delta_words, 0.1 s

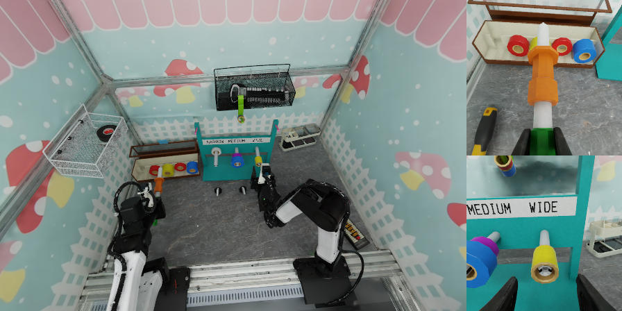R 115 694 494, -3 -2 100, 100 4 3, 58. L -325 691 336, -10 55 83, 99 -4 15, 21. Camera 852, -1 77 64, 100 1 0

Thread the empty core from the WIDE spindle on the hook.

R right 2 down 8 near 6 tipnear 1 tipright 2 open 1 L left 9 down 44 away 6 cw 2 tipleft 2 close 21
